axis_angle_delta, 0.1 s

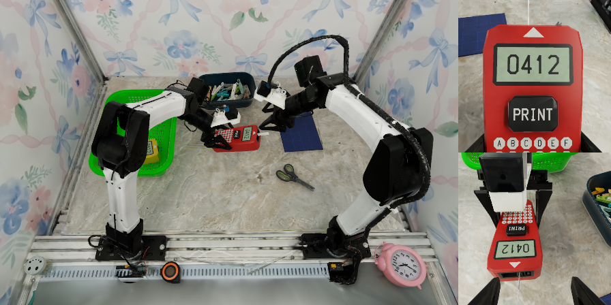R 340 -97 214, 17 68 -71, 98 -22 2, 64. L 332 11 119, -16 -76 -62, -98 17 5, 71. Camera -182 29 842, 53 -2 -84, -1 -100 1

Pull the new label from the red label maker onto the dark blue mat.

right position: -3.1 -1.9 -1.0; rotation: 0.92 -0.11 0.36 8.2; gripper: 4.2
left position: 0.0 -0.1 0.9; rotation: -0.67 -0.68 -0.30 1.6; gripper: 6.0
